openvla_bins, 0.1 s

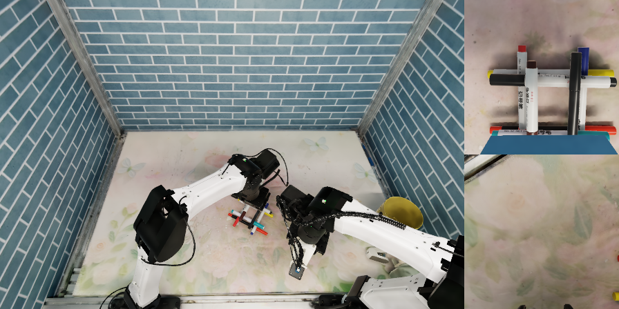R 201 268 742, -1 64 77, -89 -35 28, 24. L 65 153 858, 12 45 89, 87 38 -31, 63. Camera 880, 1 -63 -77

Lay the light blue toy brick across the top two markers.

128 128 128 128 128 128 67 129 128 129 129 128 128 149
